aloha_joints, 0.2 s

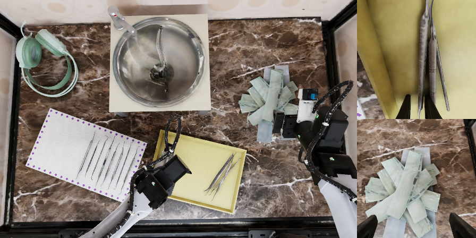R joints -5 89 54 -16 -3 -5, 401 -332 115, 63 0 -78, 1 -100 1, 94. L joints -50 103 58 -41 -3 -29, 206 74 18, 7 -1 -100, -35 -94 -1, 16. Camera 282 2 885, 13 1 -99, -1 -100 -2
[-0.865, 1.802, 1.011, -0.722, -0.046, -0.514, 0.17, -0.088, 1.547, 0.936, -0.275, -0.060, -0.087, 1.00]

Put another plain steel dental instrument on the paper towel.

[-0.841, 1.833, 1.059, -0.729, -0.048, -0.486, 0.17, -0.088, 1.547, 0.936, -0.275, -0.060, -0.087, 1.00]
